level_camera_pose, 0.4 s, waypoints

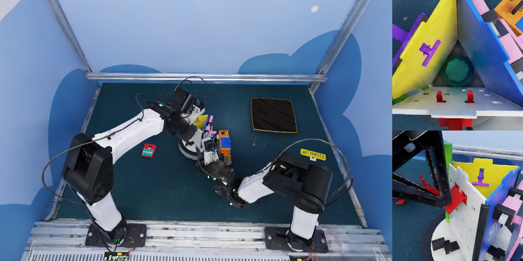R 19 728 419, -38 17 91, 92 1 38, 30. L -28 702 478, 30 89 35, 72 3 -69, 9. Camera 847, 0 82 57, 100 0 0
R505682355462517591592501538030 L493676370530589535572503431009

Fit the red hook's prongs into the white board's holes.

L492676370533587537572503430000
